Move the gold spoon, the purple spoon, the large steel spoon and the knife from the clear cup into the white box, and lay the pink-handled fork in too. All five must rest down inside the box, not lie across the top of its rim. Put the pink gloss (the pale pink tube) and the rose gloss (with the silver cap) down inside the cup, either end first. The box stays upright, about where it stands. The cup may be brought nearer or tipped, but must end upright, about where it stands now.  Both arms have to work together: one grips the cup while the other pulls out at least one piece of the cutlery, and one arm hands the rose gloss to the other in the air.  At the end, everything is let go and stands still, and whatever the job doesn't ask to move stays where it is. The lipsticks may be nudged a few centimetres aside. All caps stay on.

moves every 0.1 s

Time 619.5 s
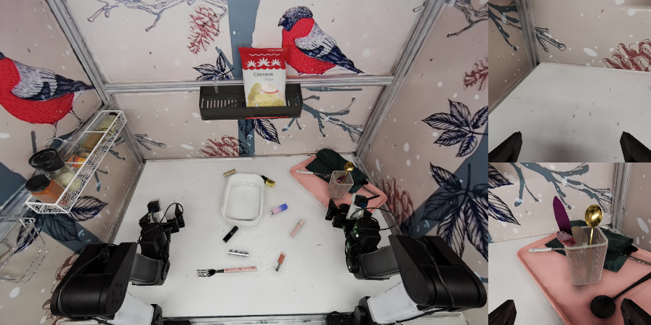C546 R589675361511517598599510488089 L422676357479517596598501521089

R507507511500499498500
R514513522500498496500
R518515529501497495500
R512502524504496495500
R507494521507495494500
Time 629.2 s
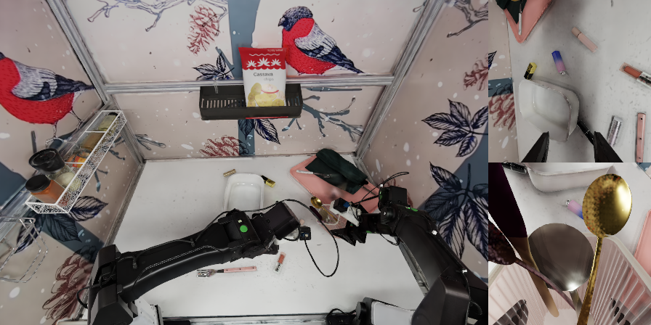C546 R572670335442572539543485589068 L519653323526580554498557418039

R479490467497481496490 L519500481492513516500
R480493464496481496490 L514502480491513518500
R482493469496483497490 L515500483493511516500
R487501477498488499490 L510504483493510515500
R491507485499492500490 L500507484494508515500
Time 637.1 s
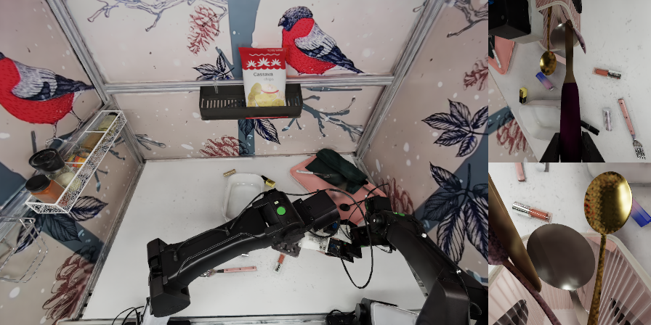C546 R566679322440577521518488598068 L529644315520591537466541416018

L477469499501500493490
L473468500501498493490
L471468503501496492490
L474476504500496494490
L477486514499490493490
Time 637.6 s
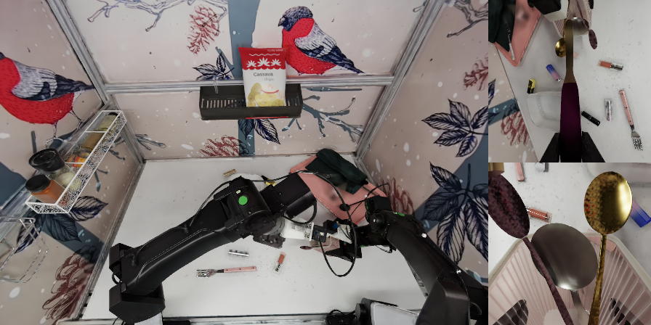C546 R566679322440577521518488598068 L519631315528588538473546415018

L481495523497484491490
R493488504498506503490 L483501530496479489490
R486475508496512505490 L486500534496476486490
R487475508497512505490 L494495524499482487490
R484478510497515507490 L495487524499482486490
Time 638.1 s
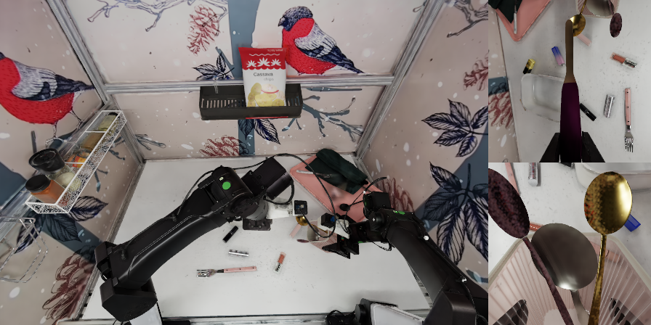C546 R562674324440576524527491596068 L511633325526588540497542409018

R483488510494518508490 L494481526499481485490
R479492512493521510490 L491488529499478484490
R478494515494523510490 L490497531499476484490
R481497515494524510490 L492515528498476485490
R483497518494524509490 L494524527498476484490
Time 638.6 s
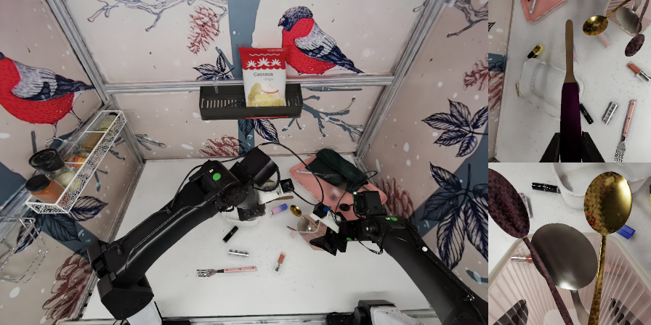C546 R553670327436571530546504589068 L505635334525587543525537411018

R490499518496520506490 L498517523500481485490
R491498519497521505490 L499515525502480484490
R491498520498522505490 L500515528503479482490
R492497518500519503490 L499512524503482484490
R492496520501520504490 L498515527503481484490
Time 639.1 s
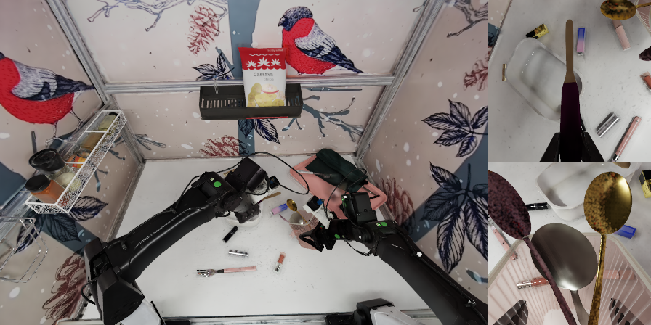C546 R546669329437569536562516577068 L501648341523586545549530418018

R491494523501521504490 L499516529503480483490
R493495521502519503490 L499512525503482485490
R492493523502520504490 L497514527503481485490
R492493525502522505490 L498516528503480484490
R493494523503520504490 L498516525503482486490
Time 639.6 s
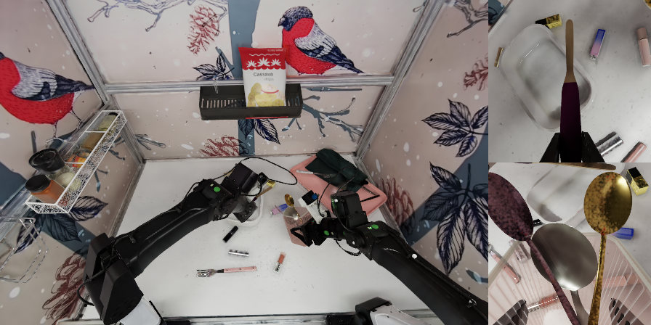C546 R541668332440568542572524565068 L499657347524584548566522429018

R492494524502521505490 L496519526503481486490
R492495526502523505490 L497521529503479486490
R494495525503520504490 L497520526502482488490
R492492527503521505490 L496524528501481488490
R491489529504523506490 L495530530501479487490
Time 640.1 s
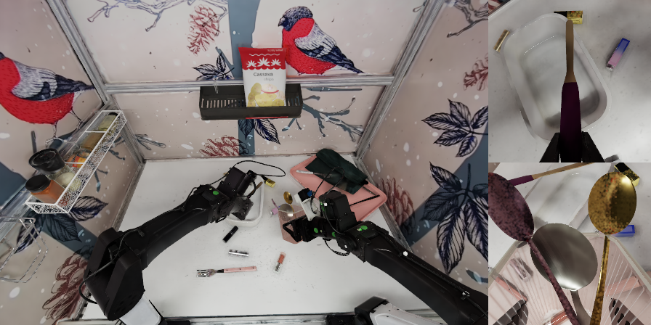C546 R535669335445569548582533547068 L495666354523582552584511446018

R492487527505521505490 L495529526501482489490
R491482529506521506490 L496534524500483490490
R492478531508521506490 L498532521501486491490
R491476532508520506490 L499532520502487492490
R494477529509517505490 L499526517502490493490
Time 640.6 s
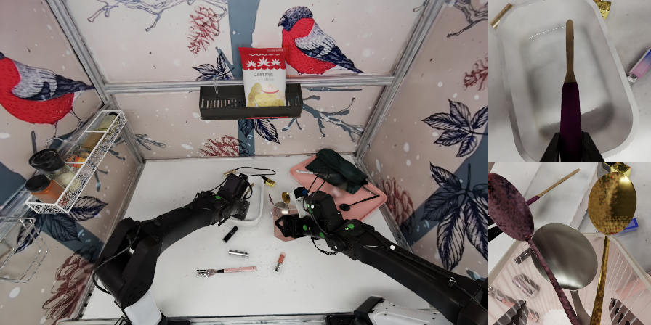C546 R531670338450570551587538532068 L493678359521582554592503460018

R496478527509516505490 L500522514503492495490
R496479526510515505490 L501518512504494496490
R495480525510514504490 L501518510503496497490
R495479524510513504490 L500518509503496498490
R496478524510512504490 L500517508502497499490
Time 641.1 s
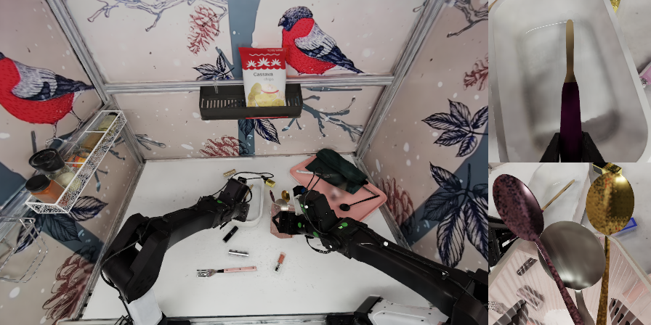C546 R528669340454570555589542521068 L493685361521581555593500464018

R497478524511511504490 L499515507502497499490
R497478523511511503490 L499515507502497499490
R496479523510510503490 L498516506502497499490
R496479522510510503490 L498515506502497499490
R498480521511509502490 L498512506502497499490
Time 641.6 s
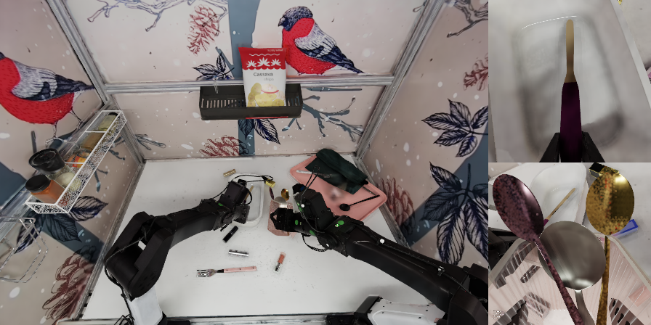C546 R527668342456570556589544515068 L493688361521581555594500465018

R500481519511508501490 L498509506502497499490
R501482519511507501490 L498507506502497499490
R501482519511506501490 L497507506501497500490
R500482519511506501490 L497508505501497500490
R500482517510505501490 L497508505501497500490
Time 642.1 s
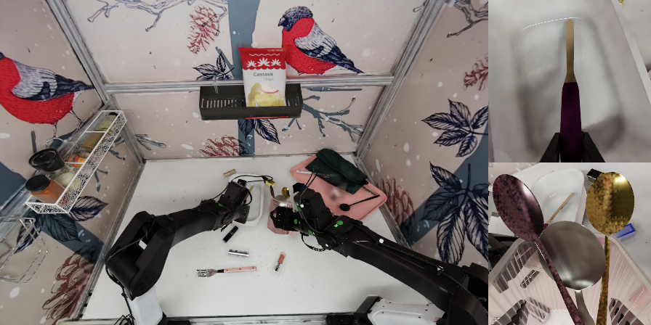C546 R527667343458568560589543514068 L493689362522580556594499465018

R500484514509504501490 L498507504
R500489510506503501490 L498504503
R500494506504502501490 L498500503
R500498502 L498499502
L498499501
